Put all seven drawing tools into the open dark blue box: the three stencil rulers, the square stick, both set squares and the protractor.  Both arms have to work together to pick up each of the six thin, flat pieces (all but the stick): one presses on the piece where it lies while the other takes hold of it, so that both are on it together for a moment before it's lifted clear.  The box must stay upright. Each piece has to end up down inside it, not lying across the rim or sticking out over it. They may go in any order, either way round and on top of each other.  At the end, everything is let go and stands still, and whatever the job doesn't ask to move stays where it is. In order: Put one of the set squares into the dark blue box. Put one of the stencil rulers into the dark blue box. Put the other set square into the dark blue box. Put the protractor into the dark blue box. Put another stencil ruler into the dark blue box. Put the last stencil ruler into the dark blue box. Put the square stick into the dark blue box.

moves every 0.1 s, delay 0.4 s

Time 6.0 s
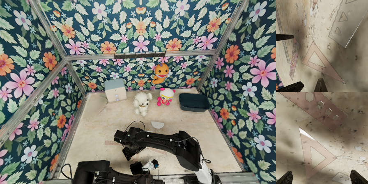C546 R491696303501600499582500558084 L493699291481571568534570437000

L494498503502500504500
L496499501
L498500500
hold
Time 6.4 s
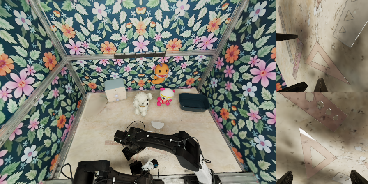C546 R491696303501600499582500558084 L492698292479568570531573439000

hold
hold
R500506498 L504507497499501499500
R501513496 L507513494
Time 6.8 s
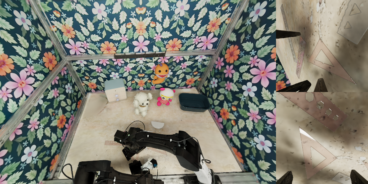C546 R491696303501600499582500558084 L491697292477566571529574440000

R502513496 L507512494
R504517494 L508513495499502498500
R504517495 L509512495499502496500
R504517495 L508513495499502496500
R505517496 L508513495499502497500
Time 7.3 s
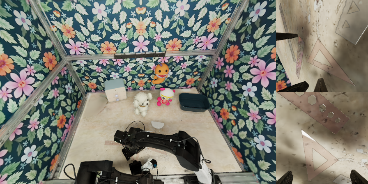C546 R490697303499600500582501558084 L491699292476566571527575440000

R504515497 L508512495499502497500
R504514497 L508511496499501497500
R504512497 L507509496499501497500
R505512496 L505506497499501497500
